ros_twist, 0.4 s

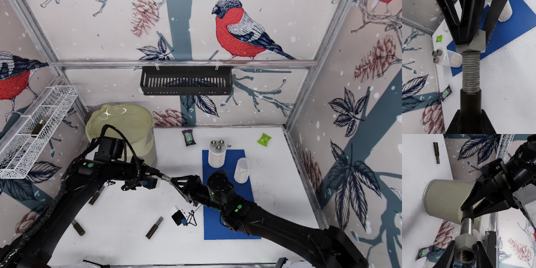R 258 52 261, 46 87 -19, 3 20 98, 26. L 301 131 249, 30 -70 -65, -73 27 -63, 21. Camera -83 -33 894, 67 0 -75, 0 -100 0

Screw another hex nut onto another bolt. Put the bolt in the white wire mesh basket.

right_twist: {linear: {x: -0.001, y: 0.013, z: -0.004}, angular: {x: -0.32, y: -0.59, z: 0.09}}
right_gripper: {position: 0.000}
left_twist: {linear: {x: 0.002, y: 0.001, z: 0.000}, angular: {x: 0.00, y: 0.00, z: 0.00}}
left_gripper: {position: 0.000}
